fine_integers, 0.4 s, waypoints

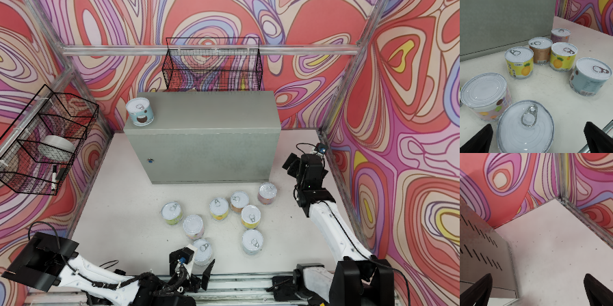R 378 -342 203, 87 -24 -44, -38 -88 -28, 93. L 85 37 94, 81 -48 -35, -50 -87 3, 93. Camera -119 -64 880, 63 -1 -78, -2 -100 -1
37813,-34237,20308,-25291,7634,-16519,9266,8469,3718,9420,22730,-5865,15673,9278

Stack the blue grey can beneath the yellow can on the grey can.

37819,-34240,20329,-25285,7635,-16529,9265,9031,4435,9319,22769,-5872,16332,9320
